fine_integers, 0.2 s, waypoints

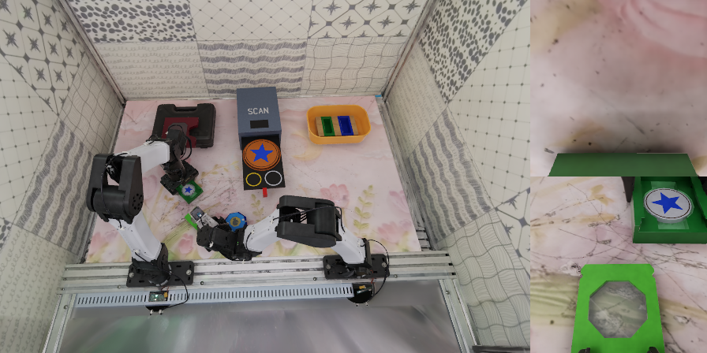R 152 182 23, 61 58 -54, 71 -71 3, 30. L 305 263 19, 2 0 -100, 70 -72 1, 70. Camera -187 -10 941, 49 -2 -87, -4 -100 0
15192,18174,2300,-22981,-9754,-12706,2954,30462,26299,1933,29026,11795,250,6998

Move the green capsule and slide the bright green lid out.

14507,19773,3724,-22661,-9166,-12987,1836,30416,26308,1925,29026,11795,250,6024
